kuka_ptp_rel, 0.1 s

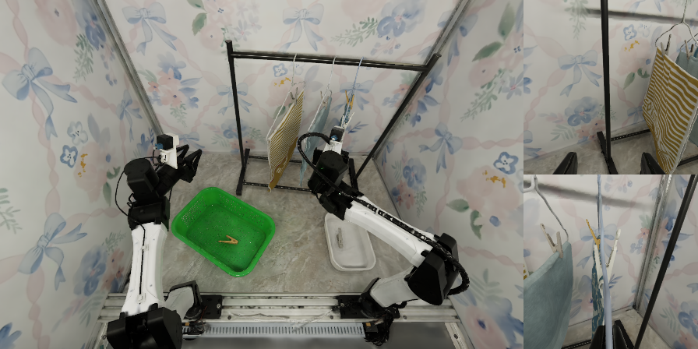R joints 40 86 75 17 69 -11, 401 -177 410, 87 -49 3, -49 -87 11, 3. L joints 14 62 62 0 39 -1, 361 286 413, 90 -43 -1, -43 -90 1, 43. Camera -119 76 893, 63 -1 -78, 0 -100 1

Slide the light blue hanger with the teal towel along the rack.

R: PTP_REL {A1 0.06, A2 0.07, A3 0.25, A4 0.06, A5 -0.28, A6 -0.58}
R: GRIP(42.0)
L: GRIP(44.0)
